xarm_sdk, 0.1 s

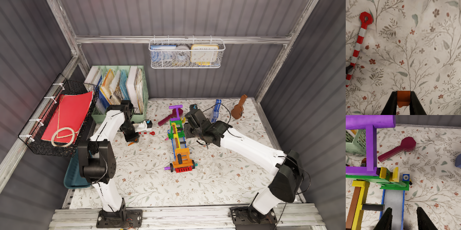R 359 -30 211, 66 20 -73, 19 -98 -10, 32. L 350 256 120, 0 -16 -99, -93 -36 5, 15. Camera -107 67 894, 63 -1 -78, -2 -100 0
right.set_servo_cartesian([358.7, -29.9, 210.9, -171.8, -42.8, 5.3])
right.set_gripper_position(306)
left.set_servo_cartesian([349.6, 256.2, 120.5, 176.8, -8.7, -68.1])
left.set_gripper_position(143)

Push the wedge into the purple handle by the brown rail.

right.set_servo_cartesian([358.0, -31.2, 213.1, -170.6, -43.5, 5.5])
right.set_gripper_position(307)
left.set_servo_cartesian([368.2, 228.8, 143.0, 174.1, -19.1, -68.4])
left.set_gripper_position(0)
